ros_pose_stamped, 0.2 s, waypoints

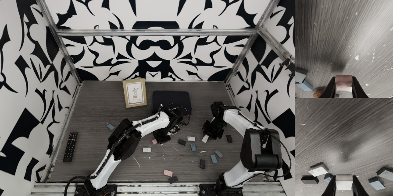R 272 -287 54, -4 12 -99, -55 -83 -8, 23. L 256 -7 40, -4 17 -99, -92 -40 -3, 23. Camera -112 65 900, 62 -1 -79, -1 -100 1
right_pose: {position: {x: 0.2716, y: -0.2873, z: 0.0540}, orientation: {x: -0.956, y: 0.285, z: 0.039, w: 0.052}}
right_gripper: {position: 0.0230}
left_pose: {position: {x: 0.2561, y: -0.0069, z: 0.0400}, orientation: {x: -0.835, y: 0.544, z: 0.062, w: 0.059}}
left_gripper: {position: 0.0233}

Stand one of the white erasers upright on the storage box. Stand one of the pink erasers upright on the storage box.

right_pose: {position: {x: 0.3010, y: -0.2829, z: 0.0772}, orientation: {x: -0.969, y: 0.233, z: -0.059, w: 0.052}}
right_gripper: {position: 0.0123}
left_pose: {position: {x: 0.2947, y: -0.0261, z: 0.0809}, orientation: {x: -0.859, y: 0.507, z: -0.067, w: 0.020}}
left_gripper: {position: 0.0127}
